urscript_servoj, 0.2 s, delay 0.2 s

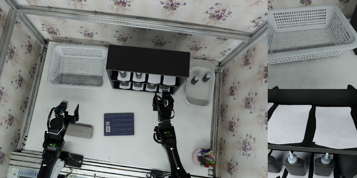R joints 18 89 56 10 9 3, 451 -171 211, 92 15 -37, 17 -99 2, 64. L joints 0 43 30 -11 1 0, 297 301 195, 91 0 -42, 0 -100 0, 74. Camera 157 -62 1481, 22 4 -97, 20 -98 1
servoj([0.3203, 1.5560, 0.9762, 0.1765, 0.1638, 0.0529]) # right
rq_move(83) # right
servoj([0.0025, 0.7567, 0.5149, -0.1974, 0.0164, -0.0071]) # left
rq_move(56) # left

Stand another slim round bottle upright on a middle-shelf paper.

servoj([0.1090, 1.5243, 0.9078, 0.1984, -0.0960, -0.0548]) # right
rq_move(92) # right
